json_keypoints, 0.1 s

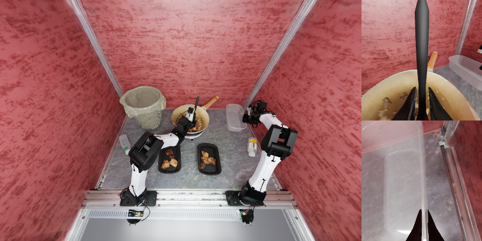R 524 -462 97, 53 0 -85, -19 -98 -12, 2. L 484 -28 218, 89 -46 -3, -46 -89 -2, 18. Camera -55 70 798, 63 -1 -77, 0 -100 1
{"right": {"points": [460.2, -462.7, 198.7, 526.0, -451.3, 98.4, 521.9, -473.2, 95.7]}, "left": {"points": [377.5, 26.7, 221.6, 475.4, -45.2, 217.7, 492.8, -11.5, 218.3]}}

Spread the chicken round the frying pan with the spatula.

{"right": {"points": [457.9, -463.7, 170.7, 519.4, -434.1, 69.4, 511.2, -479.0, 61.8]}, "left": {"points": [404.7, 11.2, 216.9, 504.7, -55.8, 213.1, 514.4, -38.3, 213.2]}}
